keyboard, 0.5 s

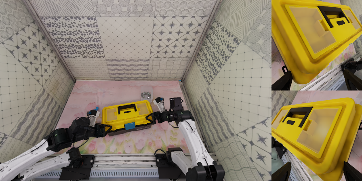R 106 681 341, -71 64 31, 69 53 49, 92. L -190 683 267, 59 64 49, 80 -54 -25, 91. Camera 884, 0 77 63, 100 0 0

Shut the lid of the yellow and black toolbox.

R> d1 f17 s5 k1 x1 L> f20 s5 k1 j1 x1
